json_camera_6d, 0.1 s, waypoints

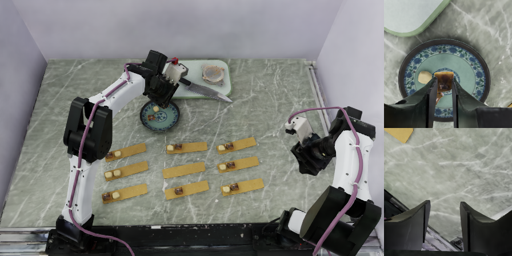R 345 111 910, -32 27 91, 65 -63 42, 40. L -99 -93 1093, 33 12 94, 73 59 -34, 20. Camera 955, 3 -52 -85
{"right": {"position": [0.345, 0.111, 0.910], "rotation": [-0.689, -0.725, -0.028, 0.651, -0.635, 0.417], "gripper": 0.040}, "left": {"position": [-0.099, -0.093, 1.093], "rotation": [0.596, -0.796, -0.106, 0.732, 0.593, -0.337], "gripper": 0.020}}

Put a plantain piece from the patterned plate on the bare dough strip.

{"right": {"position": [0.345, 0.112, 0.910], "rotation": [-0.687, -0.726, -0.026, 0.654, -0.633, 0.415], "gripper": 0.040}, "left": {"position": [-0.086, -0.059, 1.042], "rotation": [0.677, -0.717, -0.166, 0.622, 0.678, -0.391], "gripper": 0.018}}
